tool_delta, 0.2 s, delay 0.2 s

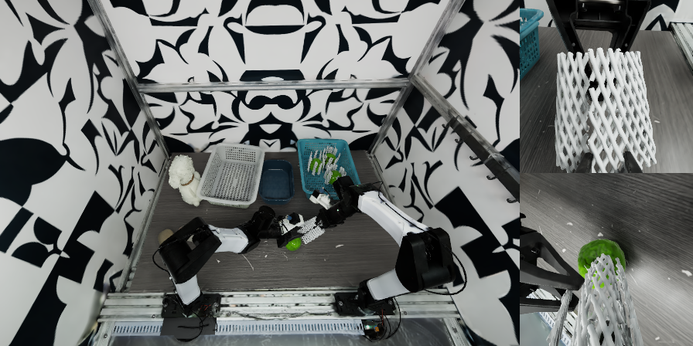R 210 781 370, -58 81 -8, 74 57 35, 0. L 150 799 354, 93 35 13, 14 -1 -99, 19. Camera 907, 0 78 63, 100 0 0

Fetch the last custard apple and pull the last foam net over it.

R498499507500499500500 L500500500500500500497
